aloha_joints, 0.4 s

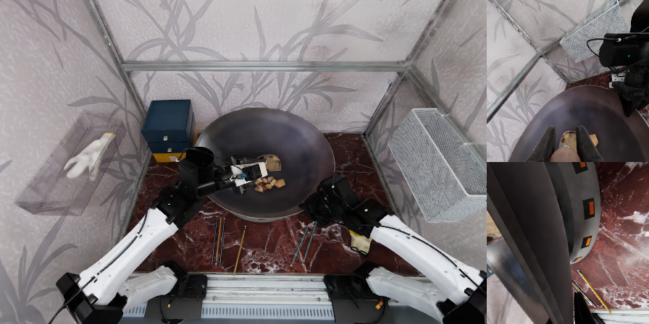R joints 34 59 44 -38 -9 94, 225 -127 164, 43 46 -78, -70 -37 -61, 6. L joints -36 61 64 -11 26 40, 235 27 395, 43 -89 -14, -76 -27 -59, 19. Camera -117 70 881, 60 1 -80, 1 -100 -1
[-0.635, 1.057, 1.108, -0.194, 0.461, 0.702, 0.22, 0.591, 1.026, 0.775, -0.656, -0.157, 1.643, 0.07]

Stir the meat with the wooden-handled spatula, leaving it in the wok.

[-0.633, 1.058, 1.110, -0.229, 0.481, 0.692, 0.00, 0.591, 1.026, 0.775, -0.656, -0.157, 1.643, 0.00]
